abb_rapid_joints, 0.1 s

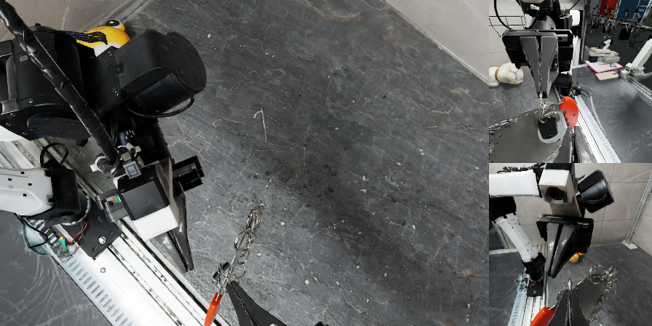R joints 53 48 51 -12 -26 -5, 124 -16 355, 17 97 -14, 99 -17 1, 1. L joints -32 66 70 -59 73 53, 111 51 339, -36 -90 -24, -93 36 3, 4. Camera 145 -2 750, 19 18 -97, 70 -71 0
T_ROB_R: MoveAbsJ [53.2,47.9,50.6,-12.3,-26.4,-4.7], vmax, fine, tool0;
T_ROB_R: g_MoveTo 1.0;
T_ROB_L: MoveAbsJ [-31.7,66.1,69.6,-58.7,72.9,52.8], vmax, fine, tool0;
T_ROB_L: g_MoveTo 4.1;

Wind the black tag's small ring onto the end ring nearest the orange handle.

T_ROB_R: MoveAbsJ [57.3,46.7,49.9,-12.3,-18.0,-2.7], vmax, fine, tool0;
T_ROB_R: g_MoveTo 0.0;
T_ROB_L: MoveAbsJ [-32.8,57.0,61.9,-37.3,62.2,29.3], vmax, fine, tool0;
T_ROB_L: g_MoveTo 9.0;
